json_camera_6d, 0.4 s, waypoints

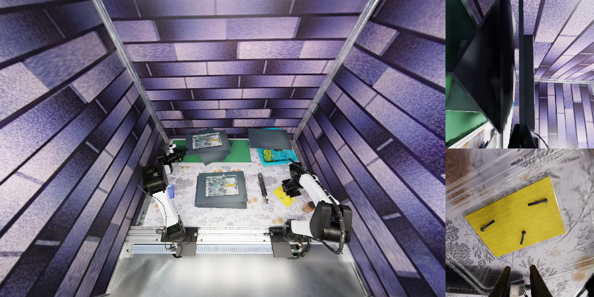R 397 279 841, 1 63 78, 21 76 -61, 21. L -262 9 982, 76 -49 42, -2 -67 -74, 3. Camera 920, -2 -63 -78
{"right": {"position": [0.397, 0.279, 0.841], "rotation": [0.978, -0.172, 0.122, 0.210, 0.760, -0.615], "gripper": 0.021}, "left": {"position": [-0.262, 0.009, 0.982], "rotation": [-0.648, -0.557, 0.520, -0.024, -0.668, -0.744], "gripper": 0.003}}

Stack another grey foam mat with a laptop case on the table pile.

{"right": {"position": [0.397, 0.279, 0.841], "rotation": [0.978, -0.170, 0.124, 0.210, 0.761, -0.614], "gripper": 0.022}, "left": {"position": [-0.261, -0.004, 0.964], "rotation": [-0.636, -0.591, 0.495, -0.007, -0.638, -0.770], "gripper": 0.000}}
